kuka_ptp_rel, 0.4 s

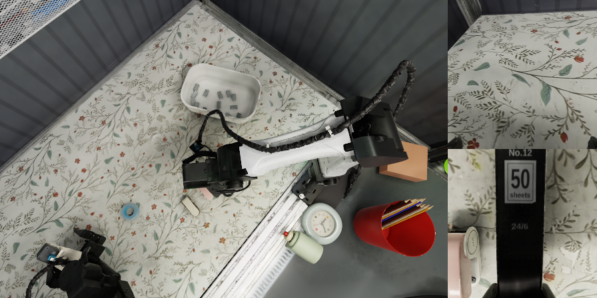R joints 47 96 61 -48 6 53, 222 -86 51, 15 2 -99, -11 -99 -4, 26. L joints -5 100 26 49 -21 0, 406 327 62, 88 27 -39, 23 -96 -16, 96. Camera 139 -8 760, 18 -21 -96, -76 -65 0

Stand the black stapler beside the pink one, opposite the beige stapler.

R: PTP_REL {A1 -0.01, A2 0.40, A3 -0.43, A4 0.64, A5 0.05, A6 0.10}
R: GRIP(20.7)
